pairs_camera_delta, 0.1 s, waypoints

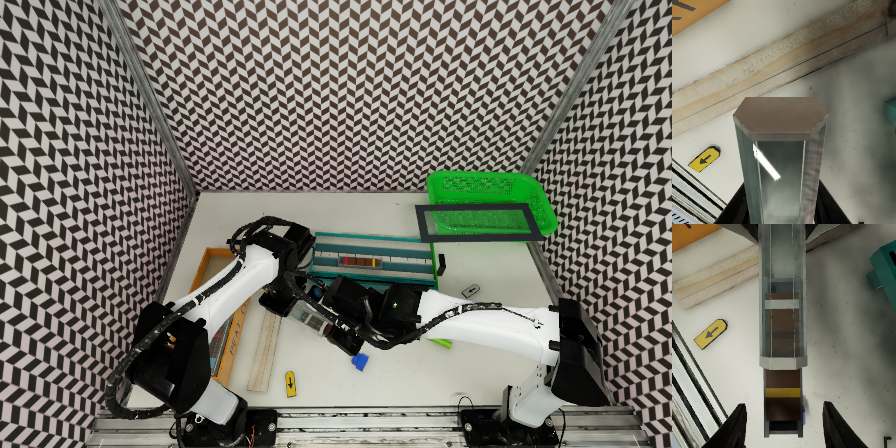R 5 233 749, -40 37 84, 50 -67 54, 47. L -118 198 815, -3 62 79, 50 -68 55, 37. Camera 883, 1 -63 -77

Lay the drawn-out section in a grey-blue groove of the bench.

R: position x=-7 y=+8 z=+14 rotation rx=-0.3 ry=+0.7 rz=-0.7 grip=+1 | L: position x=+0 y=+0 z=+0 rotation rx=+0.2 ry=+0.0 rz=+0.2 grip=-12
